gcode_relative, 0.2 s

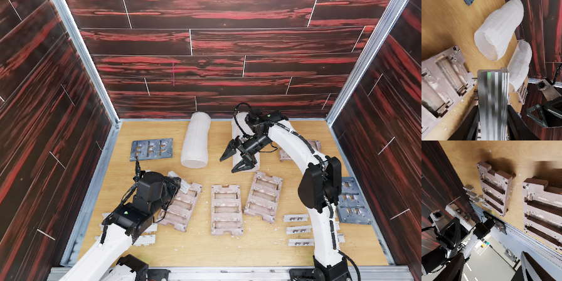R 342 -7 193, -31 75 -59, -28 -66 -70, 62. L 271 182 177, 75 -33 -58, 43 -42 80, 28. Camera -111 57 890, 63 0 -78, 0 -100 -1

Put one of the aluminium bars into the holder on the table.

T1 G91 G1 X17.1 Y3.5 Z14.1 A1.5 B13.7 C-9.3 S61.6
T2 G91 G1 X5.2 Y-27.4 Z17.8 A-2.1 B-11.7 C-8.3 S0.0
